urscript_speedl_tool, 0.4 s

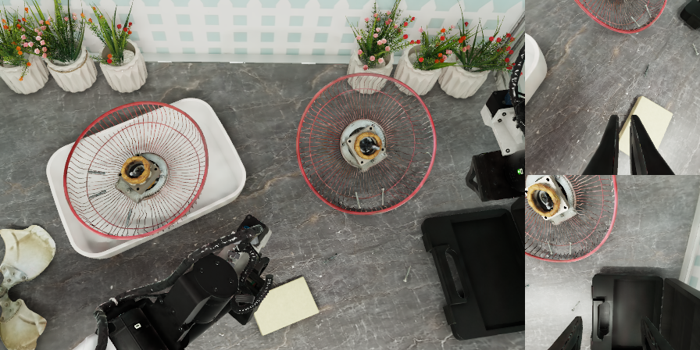R 362 655 313, -4 94 34, 98 -2 17, 51. L 10 722 197, 55 59 59, 77 -9 -64, 9. Camera 867, 2 90 43, 100 -2 0

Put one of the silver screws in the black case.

speedl(in_tool([0.021, -0.104, 0.077, -0.01, 0.12, 0.02]), a=5) # right
rq_move(156) # right
speedl(in_tool([-0.009, -0.124, -0.044, 0.20, -0.26, -0.22]), a=5) # left
rq_move(229) # left
